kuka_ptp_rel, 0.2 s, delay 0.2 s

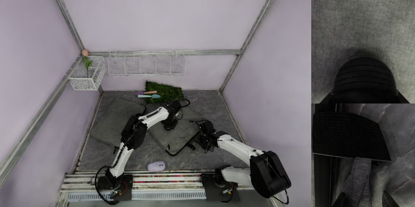R joints 19 71 32 -33 1 60, 224 -236 23, 28 8 -96, -64 -73 -25, 41. L joints -49 127 107 -55 -2 -5, 352 -41 57, 18 -15 -97, -64 -77 0, 61. Camera -119 72 875, 64 -1 -77, -2 -100 0

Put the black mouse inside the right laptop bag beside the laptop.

R: GRIP(41.7)
L: PTP_REL {A1 0.01, A2 0.04, A3 0.09, A4 -0.05, A5 0.00, A6 0.03}
L: GRIP(19.9)
